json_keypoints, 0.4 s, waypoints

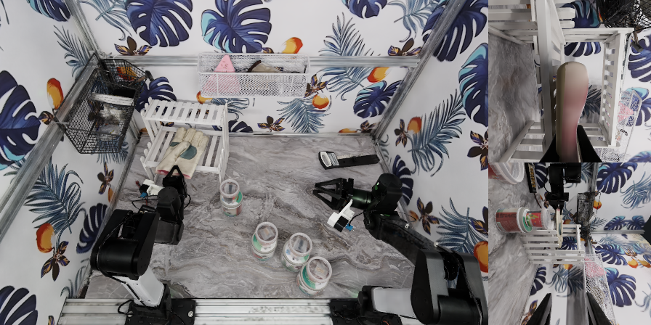R 300 -167 234, 30 95 -3, 3 2 100, 36. L 423 300 166, 99 14 -3, 3 -1 100, 10. Camera -118 61 892, 62 0 -78, 0 -100 0
{"right": {"points": [264.4, -281.8, 237.0, 299.4, -167.8, 206.1, 301.0, -166.8, 261.6]}, "left": {"points": [303.9, 283.3, 169.6, 423.2, 299.8, 180.8, 422.2, 300.2, 151.1]}}

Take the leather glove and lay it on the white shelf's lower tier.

{"right": {"points": [264.6, -281.7, 237.1, 299.6, -167.7, 206.0, 301.1, -166.7, 261.9]}, "left": {"points": [300.7, 285.1, 160.6, 419.5, 303.7, 167.8, 419.0, 303.6, 147.8]}}
